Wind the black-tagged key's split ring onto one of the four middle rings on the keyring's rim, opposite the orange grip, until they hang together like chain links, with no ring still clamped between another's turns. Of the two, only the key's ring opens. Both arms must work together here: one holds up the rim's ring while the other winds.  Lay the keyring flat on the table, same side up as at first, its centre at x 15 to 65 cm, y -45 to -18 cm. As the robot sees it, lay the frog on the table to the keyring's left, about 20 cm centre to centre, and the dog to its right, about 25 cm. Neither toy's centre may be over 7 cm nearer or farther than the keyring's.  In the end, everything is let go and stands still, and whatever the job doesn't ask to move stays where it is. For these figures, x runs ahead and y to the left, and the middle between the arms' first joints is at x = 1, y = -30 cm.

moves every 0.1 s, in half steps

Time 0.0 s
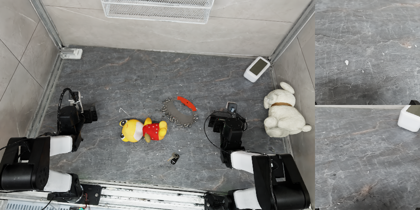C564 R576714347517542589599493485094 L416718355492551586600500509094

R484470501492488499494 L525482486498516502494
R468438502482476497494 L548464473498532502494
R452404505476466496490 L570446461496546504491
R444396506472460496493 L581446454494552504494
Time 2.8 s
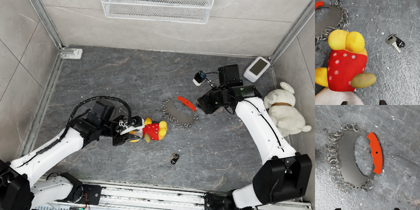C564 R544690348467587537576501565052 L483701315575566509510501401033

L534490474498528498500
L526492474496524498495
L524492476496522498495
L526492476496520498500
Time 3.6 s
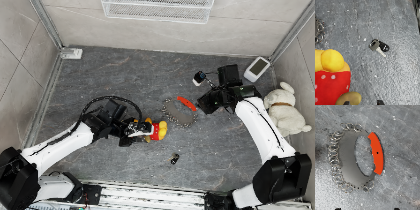C564 R544690348467587537576501565052 L490701311574567495493501400028

L519492481494516496500
L513492483494512496500
L509490485496508496500
L507488487496506496500
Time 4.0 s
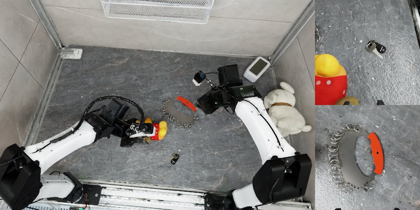C564 R544690348467587537576501565052 L491702310574567492490500401028

L505488490496506496500
L505488490496506496500
L505488490496506496500
L505490492496504498500
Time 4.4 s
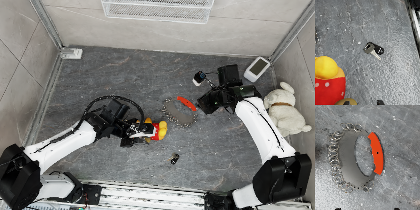C564 R544690348467587537576501565052 L492701310574566491488500401028

L504494494
L502498496
hold
hold
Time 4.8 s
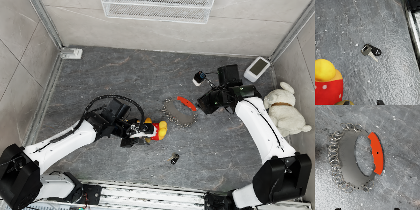C564 R544690348467587537576501565052 L492700309574566489487498401028

hold
hold
hold
R497526514489500491500 L518514497510508501500
R492552529481500481500 L536530492518514505500
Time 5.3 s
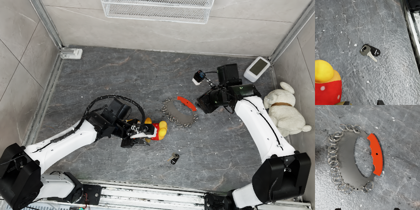C564 R543690350468587537576500565052 L493701307574566487484498401028

R494560528479500479500 L538532493520514505500
R497576520470500474500 L540540501528514506500
R503576516468502470500 L541544509533514508500
R505558514472502474500 L535540510531512508500
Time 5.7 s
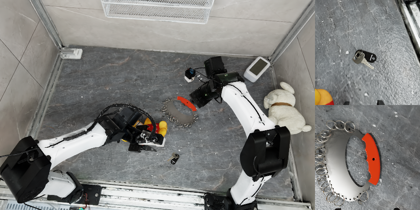C564 R540701358477594526575500567052 L500707304570570484473506404028

R505568510468502472500 L539542509533512508500
R508574505464504468500 L543538513536512506500
R508564505468504472500 L541532515534510504500
R508570497466504472500 L541530517532510504500
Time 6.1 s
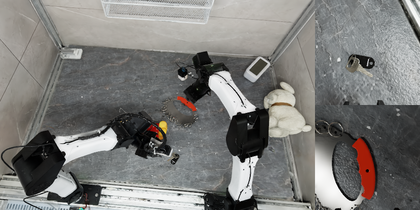C564 R538710365487598516574499567052 L506714301565574485463514408028

R513564489466504472500 L540524521532508502500
R512556495468502474500 L541522519532510502500
R513548485470502476500 L531518518528506500500
R516532471475502482500 L527516518526506500500
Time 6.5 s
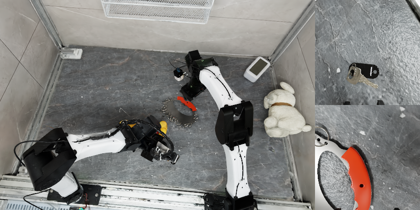C564 R537718369495600507574499567052 L511718301563577488456522413028

R519518463479502485500 L525514518524504500500
R518508465483502489500 L525514516522504500500
R516506471487504491500 L523512516520502501500
R514506475487502491500 L519510517518500501500
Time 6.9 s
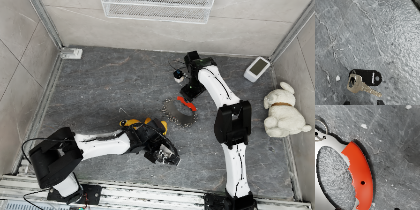C564 R538719368497600504574499567052 L514721300561578490451527417028

R512508475489502491500 L519508519518500499500
R510508477489502493500 L519510517518500499500
R507508483492502495500 L517508517516500499500
R505508488494500496500 L515504517514498499500
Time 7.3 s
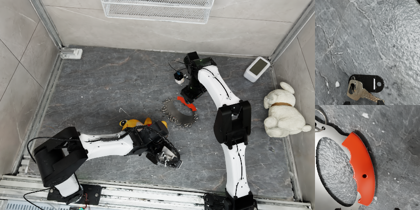C564 R539719365500600500575500566052 L516723300560579491449530420028

R502508494 L511500519512498499500
R500504498 L507498520510496497500
L505498518510496499500
L503500516508494499500
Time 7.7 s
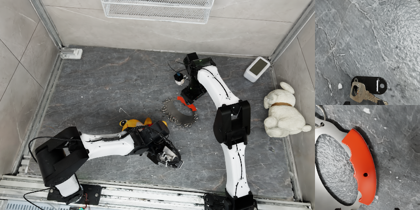C564 R539719365501600499575500566052 L516723300560579492448531420028

L503500516508494499500
L503500514506496498500
L503500508
L500502504
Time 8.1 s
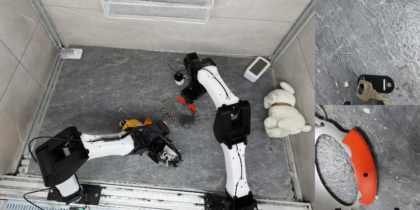C564 R539719365501600499575500566052 L517722302561579495450535421028

L498504502
L496504498
L496504498
L496504498
L496504498
L496504496
L496504496
L496504496
L496504496
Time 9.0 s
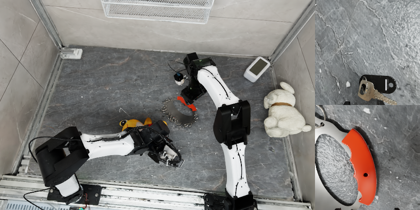C564 R539719365501600499575500566052 L517722302562579496450535421028

L498504496
hold
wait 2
R500520500 L508510499
R500536498500502500500 L516518497
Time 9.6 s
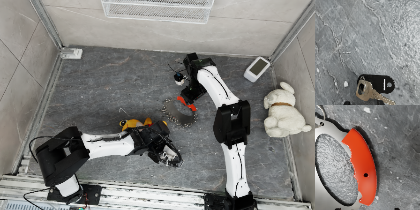C564 R539721364501600498575500566052 L517724302561579495450534420028

R500534498 L516516499
R498532504 L520508499502500498495
R497524512506502502500 L520498503504498496495
R497526510506502502500 L520498505504498496500
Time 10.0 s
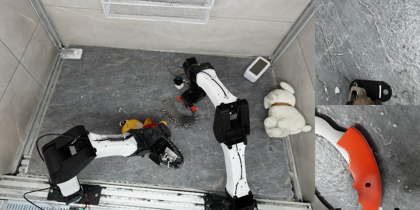C564 R540726363502600497575501566052 L518727301560580494449532420024

R497524508 L519498507
R497520508 L517498509504500496494
R497516508 L517498509506500496494
R496516506 L517498509506500496495
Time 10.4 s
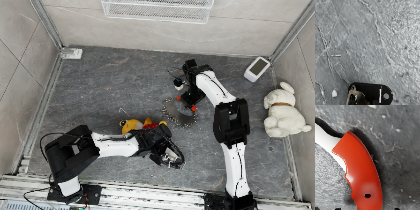C564 R540729364501600498575500566052 L519729301560580494450532420018

R498516506 L515498509506500496500
R498516504 L513500507504500496500
R498516504 L510504505
R498512504 L508504503
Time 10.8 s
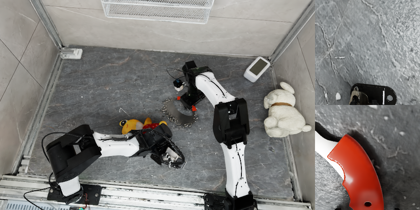C564 R540731364501600498575500566052 L520729302561579495450533420017

R498506504 L506504504
R498504504 L504504502
R498504504 L502504500
R498504504 L502504500
R498504504
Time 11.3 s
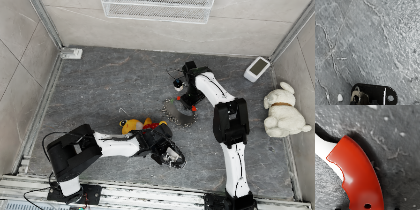C564 R540731364502600499575500566052 L520729302562578495451534420017

R498504504
R500502504
R500502504
R498504504
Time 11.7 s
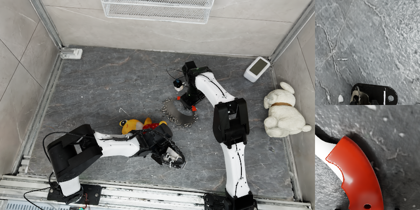C564 R540731364502600499575500566052 L521729302562578495451535420017

R500504504
R500502504
R498504504
R500502504
R498502504 L496502500
R500504504 L496502500
R500502504 L496502500
R500502504 L496502500
R500502504 L498498500
R500500504 L498494500500500500500
R500500504500502502460 L504494502
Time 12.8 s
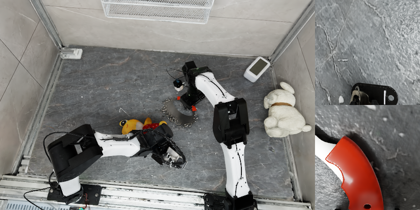C564 R539731364502600499575499566042 L521729302562579496450534420017

R500500504500502502460 L510494503
R502500502500500502477 L512494503
R502500502500500500482 L510494503
R502500502500500500482 L506494502
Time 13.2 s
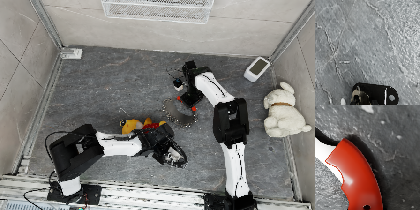C564 R539731364501600499576499566029 L522729303561579495450534420017

R500500500500500500482 L504494502
L504494502
L504494500
L504494500
L504494502
L504494502
L504494500
L504496500
L504496500
L504496500
L504496500
L504496500
L504496500
L502496502
L502496502
L502496502
L502496502
L502496502
L502496502
L502496502
L502496502
L502496502
L502496502
L502496502
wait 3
L502496500
L502494500
L504494500
L504494502
L508496501
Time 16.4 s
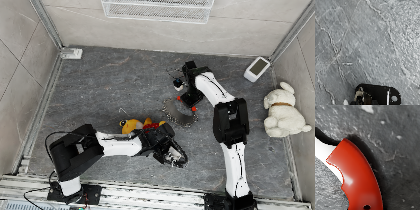C564 R539731364501600499576499566029 L523728303562578496451535420017

L508498501
L506504500498500500495
L502510498498500502495
L498514496
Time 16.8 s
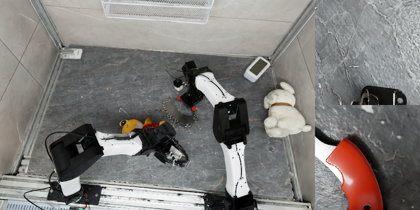C564 R539731364501600499576499566029 L524727304563578496451536421013

L498514496
L498514496
L498514496
L498514496
L498510496
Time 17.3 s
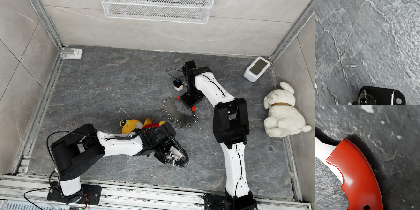C564 R539731364501600499576499566029 L524728303562578496451535420013

L500504496
L500502498
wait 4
L500502498
L500502500500500500487
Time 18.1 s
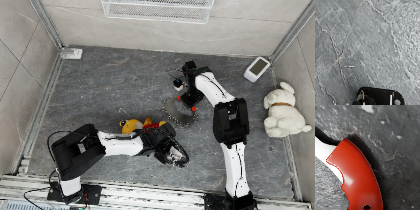C564 R539731364501600499576499566029 L524728303562578496451535420008

L500502500500500500487
hold
L496504500
L496502500
hold
hold
L498502500
L498502500
L496502500
L498502500
L498502500
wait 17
L498502498500500500514
L498502498500500500507
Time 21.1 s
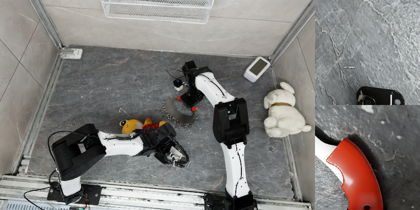C564 R539731364501600499576499566029 L524729303562578495451534420009

hold
hold
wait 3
L498498502
L496498504
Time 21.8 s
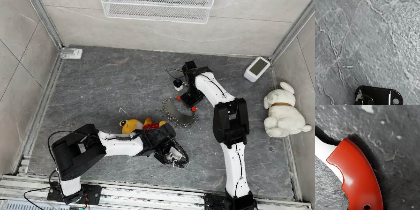C564 R539731364501600499576499566029 L524729303562578495451534420010

L496498504
hold
hold
hold
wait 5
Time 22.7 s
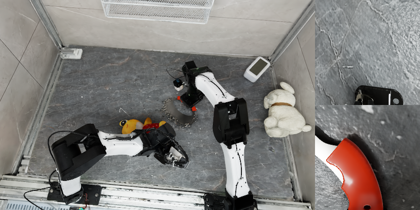C564 R539731364501600499576499566029 L523729303562578495450535420010

hold
hold
L498496500
L498496500500500500490
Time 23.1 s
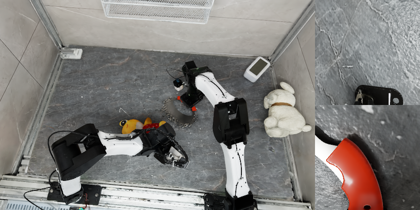C564 R539731364501600499576499566029 L523729303562578495450535421006

L498496500500500500490
L500496500
L500496500
hold
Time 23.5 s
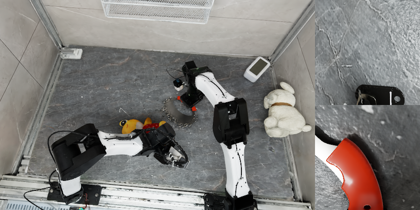C564 R539731364501600499576499566029 L523729303562578495450534420002

L500496500
hold
L502496502
L502496502
L502496502
L502496502
L502496502
L502498502
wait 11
R500494500 L502474500
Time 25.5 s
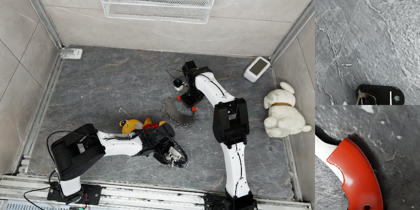C564 R539731364501600499576499565028 L523729303562578495450534420002

R500488500 L500452500
R509488487500514500490 L498430500497492492498
R518488475500528500490 L498416500495482484498
R523490462500540500490 L496416502492472476498
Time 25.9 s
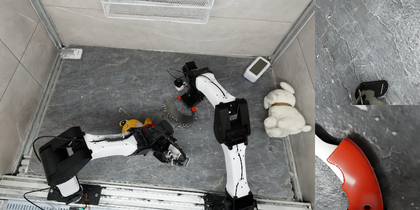C564 R540731363501600501579498561028 L523718303567574498455538419002

R527490454498546500490 L490424501488464473498
R529490454498550500490 L490432505486460471498
R531490452496552500490 L493428515488456467498
R531490450496552500490 L490422527489454463498
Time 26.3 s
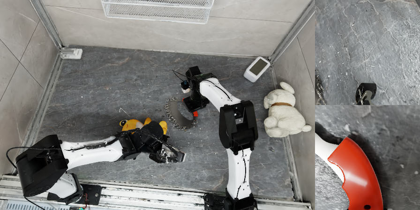C564 R543731357501600502591499541028 L519707302576564507475538411002

R531490450496552500490 L485420537489454461498
R529490450496550500490 L473424552491454461498
R525490452496548500490 L464430565491456462498
R519488461496538498490 L470444558494464470498
